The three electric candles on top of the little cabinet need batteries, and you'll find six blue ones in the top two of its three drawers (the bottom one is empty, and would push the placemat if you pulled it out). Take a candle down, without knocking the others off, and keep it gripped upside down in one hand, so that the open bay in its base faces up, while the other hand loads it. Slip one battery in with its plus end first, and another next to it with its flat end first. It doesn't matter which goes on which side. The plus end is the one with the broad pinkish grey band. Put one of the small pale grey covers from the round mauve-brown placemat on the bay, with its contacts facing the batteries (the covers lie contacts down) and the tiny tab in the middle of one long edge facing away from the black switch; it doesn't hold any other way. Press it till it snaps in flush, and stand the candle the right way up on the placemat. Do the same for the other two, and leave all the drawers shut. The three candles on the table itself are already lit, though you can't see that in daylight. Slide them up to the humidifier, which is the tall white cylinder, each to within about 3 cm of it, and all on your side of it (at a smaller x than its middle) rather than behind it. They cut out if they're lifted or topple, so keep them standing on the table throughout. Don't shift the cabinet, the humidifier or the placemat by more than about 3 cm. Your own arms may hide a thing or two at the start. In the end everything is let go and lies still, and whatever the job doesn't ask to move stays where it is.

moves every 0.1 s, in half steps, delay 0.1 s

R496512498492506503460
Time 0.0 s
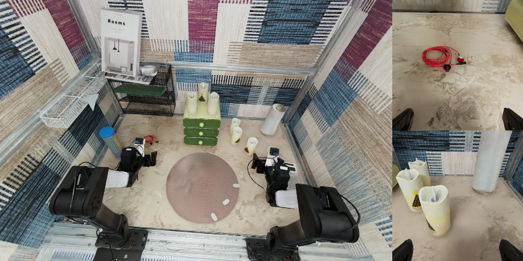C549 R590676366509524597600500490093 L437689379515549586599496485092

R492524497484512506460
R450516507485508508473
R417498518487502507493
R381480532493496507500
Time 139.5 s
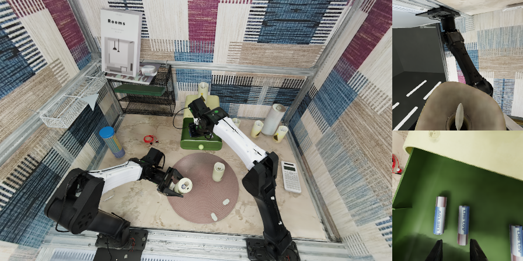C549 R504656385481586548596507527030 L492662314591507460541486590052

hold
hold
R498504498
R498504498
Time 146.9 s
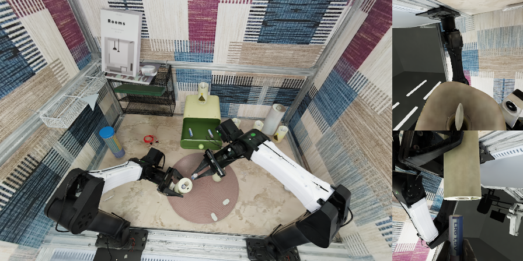C549 R500633315417545467550532419014 L492662314591507460541486590052

R503468474499494512490
R502480482499496508490
R499496492
R498504498
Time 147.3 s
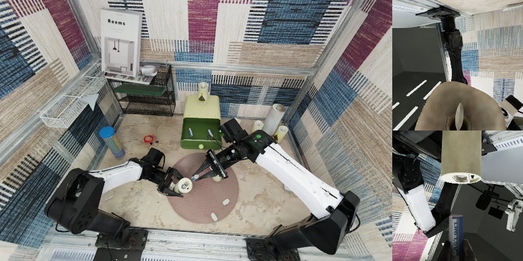C549 R500628311416541465550536421014 L492662314591507460541486590052

R498504502
R500504502
R500504504
R500504504
R500502502
R500502502
R500502504
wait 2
R489510507502502500490
R477516510506502501490
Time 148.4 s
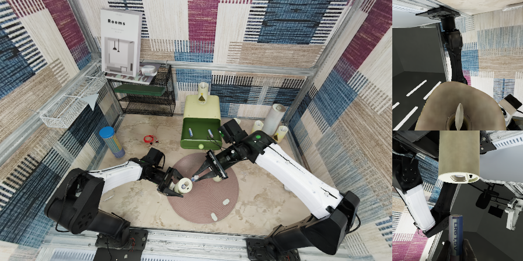C549 R500628311416541465550535421014 L492662314591507460541486590052

R473530507
R472538503502500500490
R479538506
R483534514
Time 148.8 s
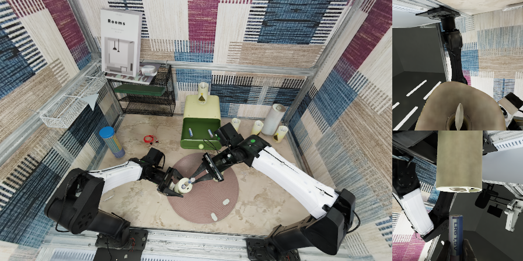C549 R497633310416539464551536422014 L492662314591507460541486590052

R485530516
R487530515
R489528513
R489526511
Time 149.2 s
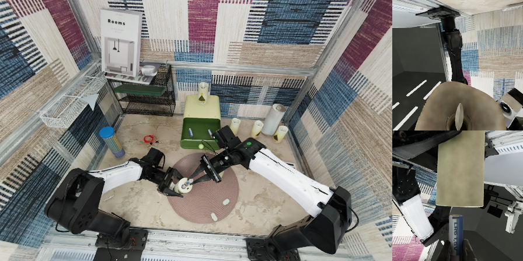C549 R496636312415539464550537422014 L492662314591507460541486590052

R491526509499504494490
R493526509499504494490
R495522507499502494490
R497518506499502494490
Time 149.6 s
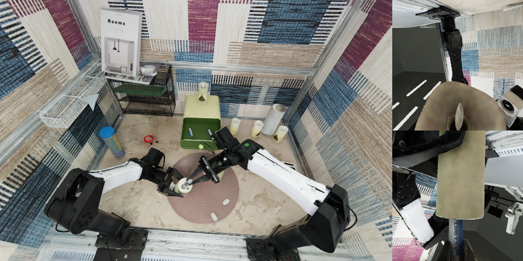C549 R495639312415539464550536421014 L492662314591507460541486590052

R497514506501502494490
R496512504
R497512506
R497512506
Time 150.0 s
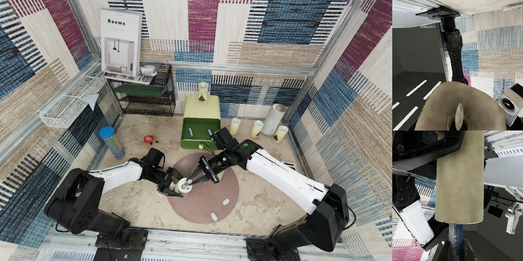C549 R495639312415539464550536421014 L492662314591507460541486590052

R498510504
R501506506
R501502506
R501502506
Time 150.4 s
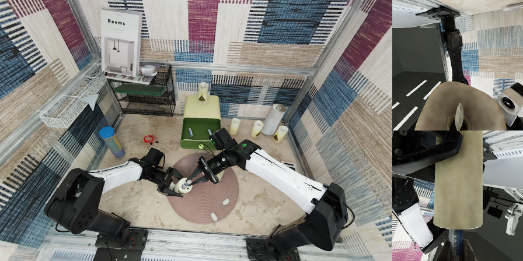C549 R494640312416540464551535421014 L492662314591507460541486590052

R501502506
R500500504
R500500504
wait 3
R498504504
R497508506
R496512504
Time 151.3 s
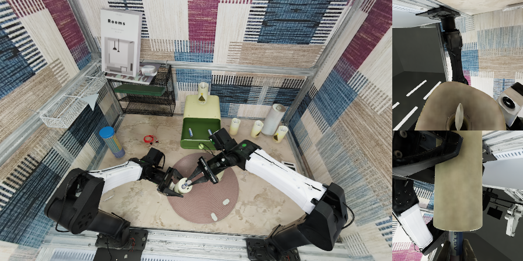C549 R494641312416541464551535421014 L492662314591507460541486590052

R496512504
R496508502
R498508502
R498506502500500502518
R498506502500500502518
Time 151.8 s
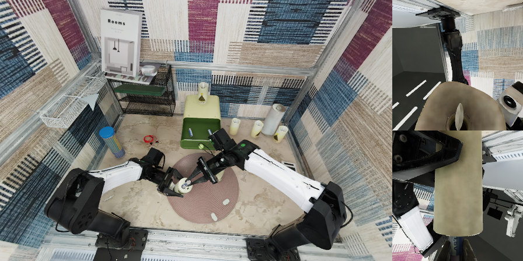C549 R494642313417542464551534421015 L492662314591507460541486590052

R502510496498498500515
R505508485494496501500
R519502486492498497500
R529496487491500493500
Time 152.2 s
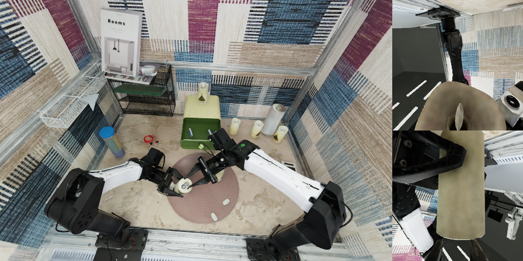C549 R494642314417543465551536421030 L492662314591507460541486590052

R547494491494506480500
R558488494497512470500
R574488495506518455508
R592496493511522445508
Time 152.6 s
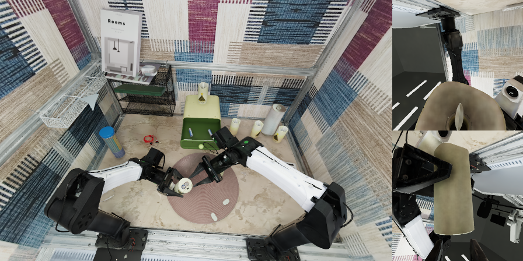C549 R499644315420552469550528418032 L492662314591507460541486590052

R614516495517526434505
R631536499521530428500
R635570505520528424500
R633596507520524424500
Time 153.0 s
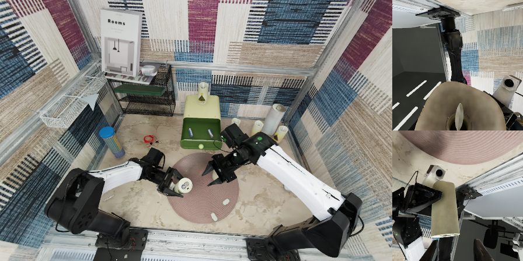C549 R513646318437576486546523415038 L492662314591507460541486590052

R621630504516518424500
R609648501515512428500
R582652500514500436500
R560646498513494444500
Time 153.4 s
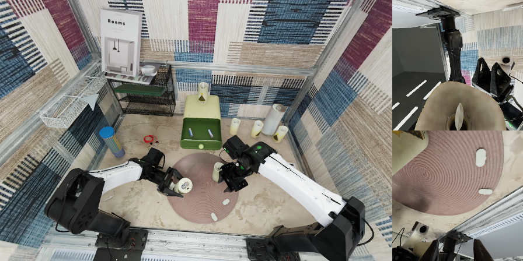C549 R529663318465594496545513412038 L492662314591507460541486590052

R536624494510486457500
R523612492506486463500
R517582492505488473500
R513560491504490481500
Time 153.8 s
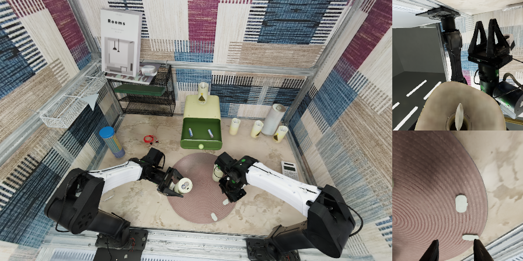C549 R537686316491600497552502414038 L492662314591507460541486590052

R511534491503494488500
R511524489499496490500
R509514487497496492500
R511512485495498492500
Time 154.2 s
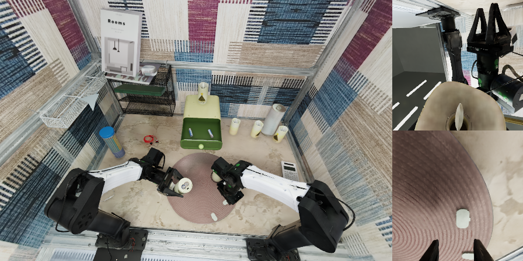C549 R537693317497600500555502416038 L492662314591507460541486590052

R510508481495498494500
R512508481495498494500
R512508479495498494500
R512506479493498495500
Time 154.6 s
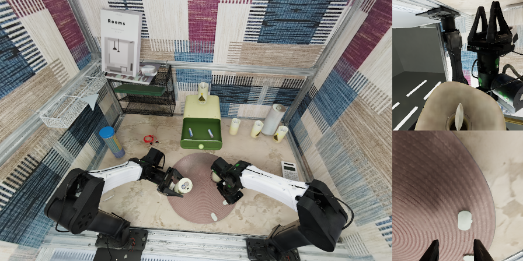C549 R537693317497600501555502417038 L492662314591507460541486590052

R510504483495498494500
R507500489
R507500489
R505500491
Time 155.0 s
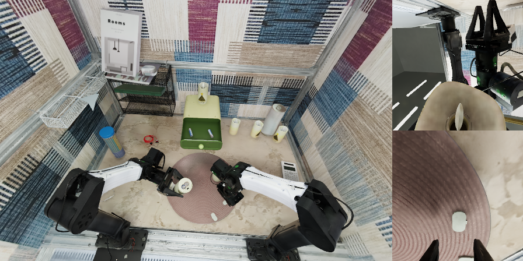C549 R538694316499600500556500417038 L492662314591507460541486590052

R506498495
hold
hold
hold
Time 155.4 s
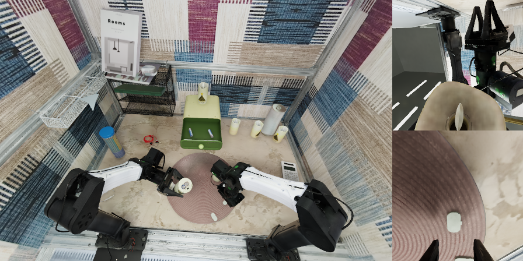C549 R538694315500600498556498417038 L492662314591507460541486590052

hold
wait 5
R495512509502500504500
R490524517505500506500
R493536515502500504500
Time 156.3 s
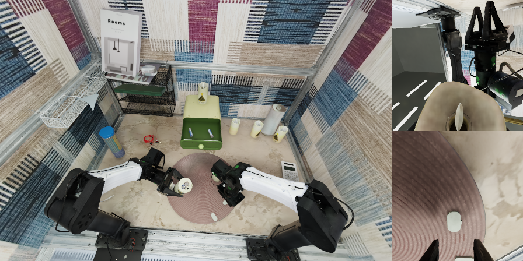C549 R538694315500600499556499417038 L492662314591507460541486590052

R499546510
R500542504498498498500
R502536502
R497522506
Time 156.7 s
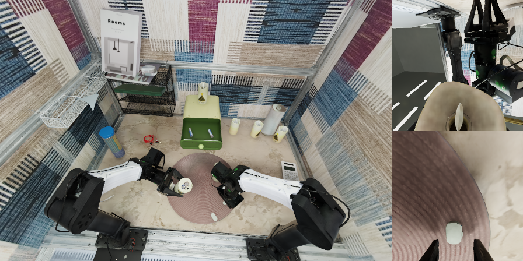C549 R539699315500600499556499417038 L492662314591507460541486590052

R499516506
R499514506
R500514504
R500514504
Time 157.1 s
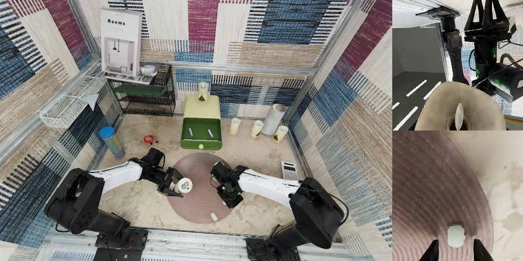C549 R538700315499600500557500418038 L492662314591507460541486590052

R500514502
R500512502
R500506502
hold
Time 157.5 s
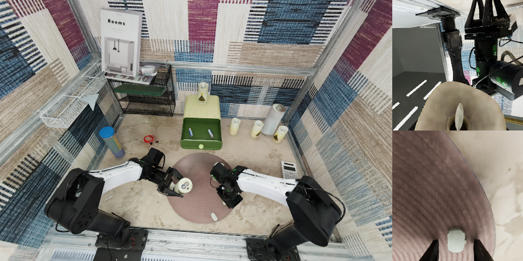C549 R538701316500600499557499418038 L492662314591507460541486590052

hold
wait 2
R502506498
R502512498
R502512498498500500462
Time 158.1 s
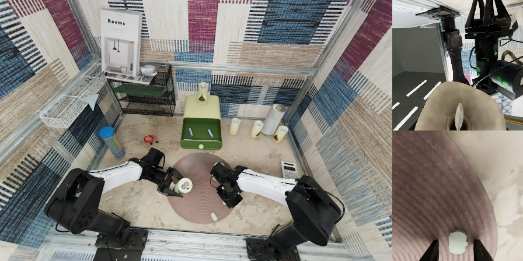C549 R538702316500600499557500418038 L492662314591507460541486590052

R502506500498500500462
R500502500500502500484
R500502498498502500485
R505500493496500498485
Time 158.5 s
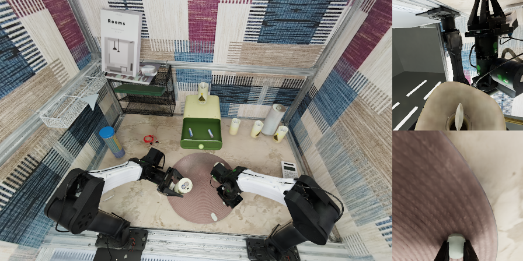C549 R539702316500600499557499418017 L492662314591507460541486590052

R509498487494500497490
R513484485491496495490
R516468480491490493490
R514440482493472493490
R507414489498456498490
R496386498504436504490
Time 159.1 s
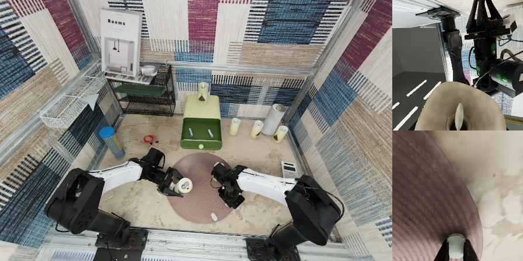C549 R541701313503600495560494421017 L492662314591507460541486590052

R494376499508422503490
R487378495508410501490
R485384489508404499490
R483392488508402497490
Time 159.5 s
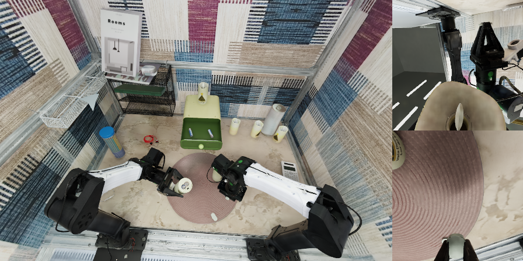C549 R538682316500600501586501448017 L492662314591507460541486590052

R480396486510402497490
R477400486512400497490
R473402487512400497490
R469408487514400497490
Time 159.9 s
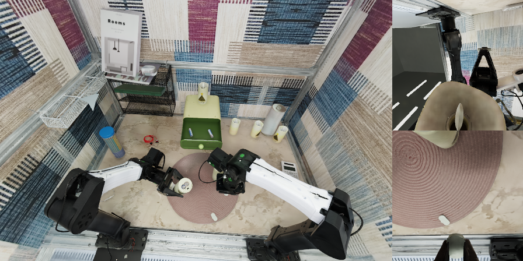C549 R533668316498600506600502494017 L492662314591507460541486590052

R465416487514402495490
R461426488513402493490
R459434490513402491490
R455438490515402492490
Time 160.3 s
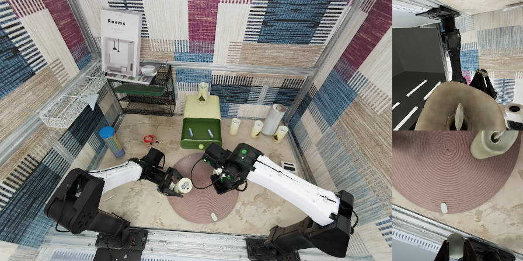C549 R527656315496599512591499541016 L492662314591507460541486590052

R455440488515402492490
R451442489517402492490
R449444489517402492490
R447450489519402492490
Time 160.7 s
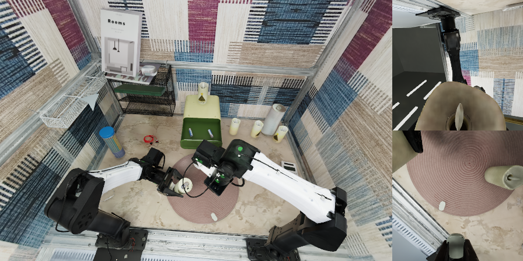C549 R519648314492598516563492578016 L492662314591507460541486590052

R447454489519402492490
R445458489521402492490
R443460490523402492490
R443464490523402492490
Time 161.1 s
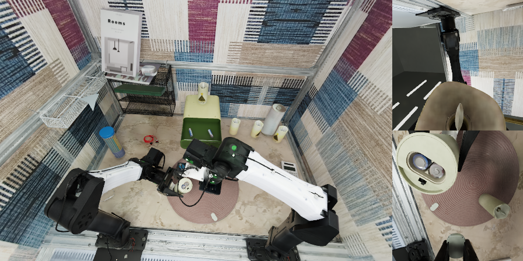C549 R510642314488597520520482596016 L492662314591507460541486590052

R442466488525402491490
R443470490525404491490
R442474488527406491490
R443476490526416495490
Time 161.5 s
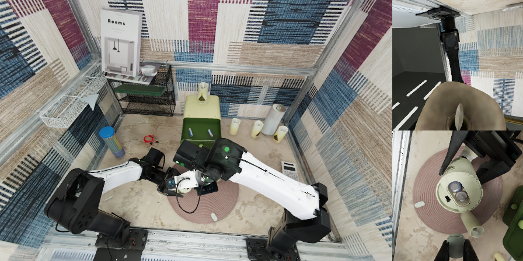C549 R503639313484596524473472592016 L492662314591507460541486590052

R443480490526424497490
R447484495520440504490
R450490499517454506490
R462506502511472507490
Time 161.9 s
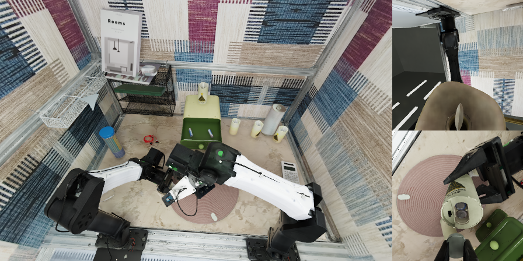C549 R497639312481594527444467576016 L492662314591507460541486590052

R472524501504482504490
R480526498500490504490
R482510498501494506490
R482494498501496510490
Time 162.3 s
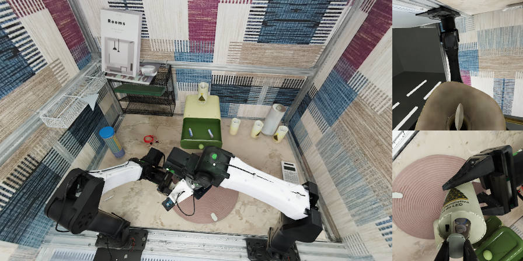C549 R495644313480594527435467569016 L492662314591507460541486590052

R485490495501496510490
R487490495501496508490
R489490495499498508490
R489488495499498510490
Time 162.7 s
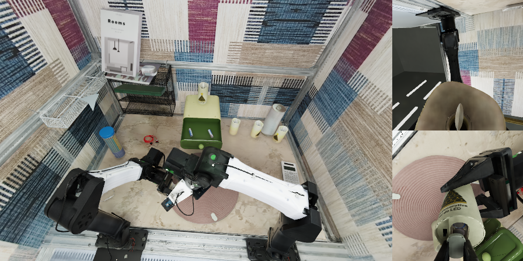C549 R494645313480594527435466568017 L492662314591507460541486590052

R489488495499498510490
R491488495499498508490
R493488495499498508490
R493488495499500508490
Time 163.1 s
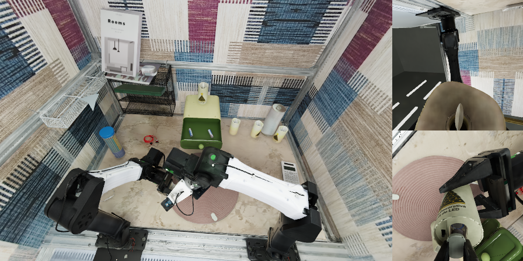C549 R494645314479594528435465567017 L492662314591507460541486590052

R493488495499498506490
R495492494
R498496496
R502498498
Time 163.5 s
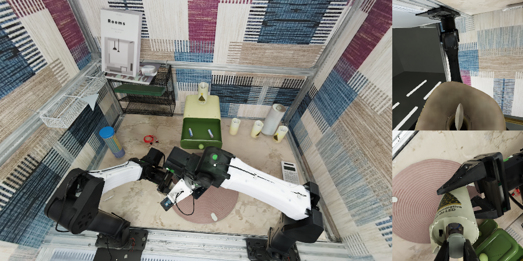C549 R493643313476593527436464567017 L492662314591507460541486590052

R502498498
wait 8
R498500496
R495504494502502498490
R496506496
R498506500
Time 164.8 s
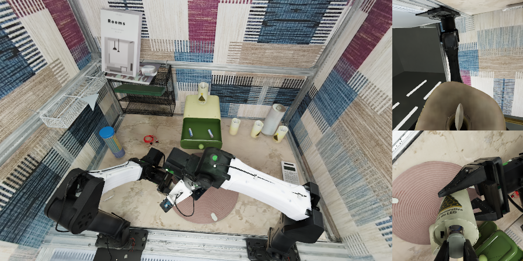C549 R492643312475593527435464566017 L492662314591507460541486590052

R500506504
R501506506
R501506506
R501506506
R501506506
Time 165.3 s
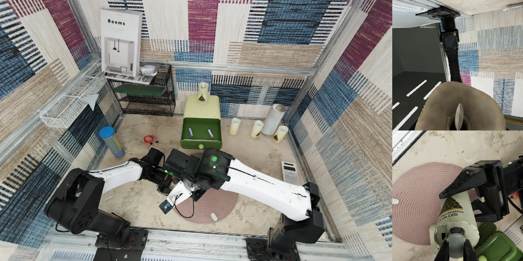C549 R492643312475593527435464566017 L492662314591507460541486590052

R500506504
R498506502
R498506502
R498506502
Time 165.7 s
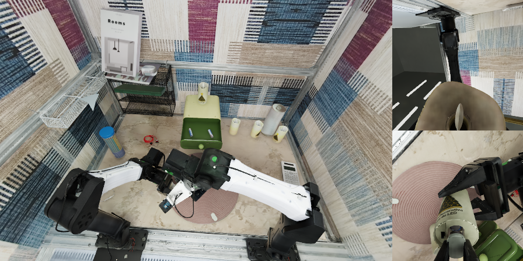C549 R492643312476593528436463567017 L492662314591507460541486590052

R498508500
R498508500
R498506500
R500504500
hold
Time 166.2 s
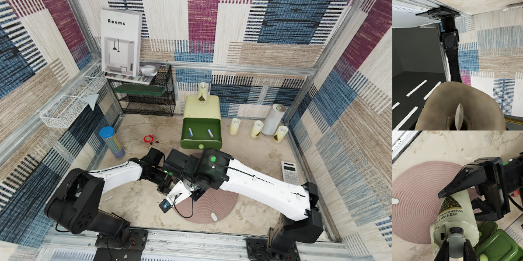C549 R492644312476593528436464567017 L492662314591507460541486590052

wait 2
R500504502
R500508502
R500508502
R500508502
R500506502
R498504502
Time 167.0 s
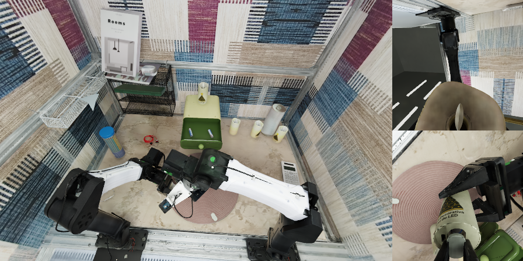C549 R492644312477593527435464567017 L492662314591507460541486590052

R498504502498500500514
R498504502498500500509
R498504502500500500507
R498502502
R500504502
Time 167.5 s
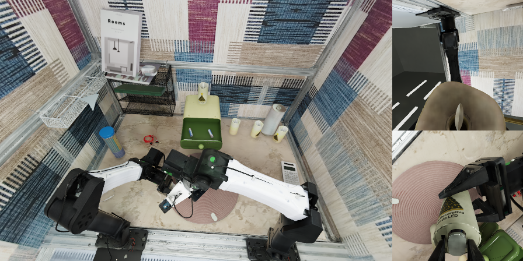C549 R492644312477593528435464567025 L492662314591507460541486590052

hold
hold
R500500500
hold
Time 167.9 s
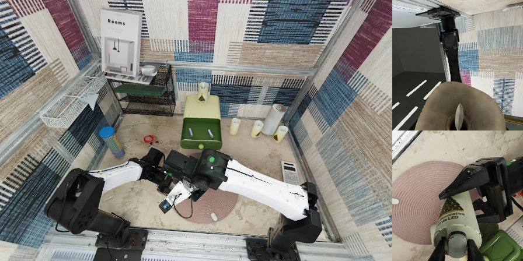C549 R492645312477593527435464567025 L492662314591507460541486590052

R502490498500498502500
R506480495501498506500
R506476495503498506500
R507472493503498508500
R507472493503498508500
R508472495503500508500
R508474495503500508500
R506476497503500506500
R506476497503500506500
R506476495503500506500
R506478495503500506500
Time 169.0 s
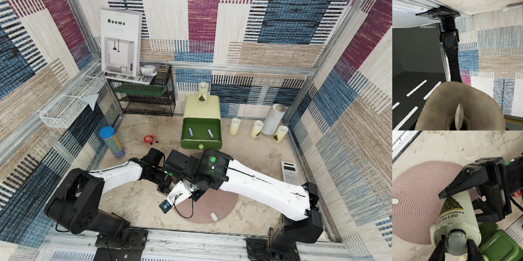C549 R492644312476593528435464567025 L492662314591507460541486590052

R506482497
R502488498
hold
hold
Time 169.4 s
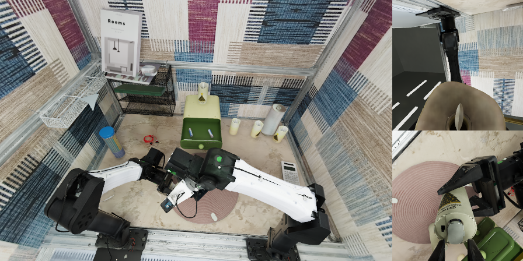C549 R493641312474592529437461567025 L492662314591507460541486590052

R500506498
R500506498
R500506498
R500506498
R498506498
R498506500
R498504500
R498504500
R498504500498500498475
R498504500498500500475
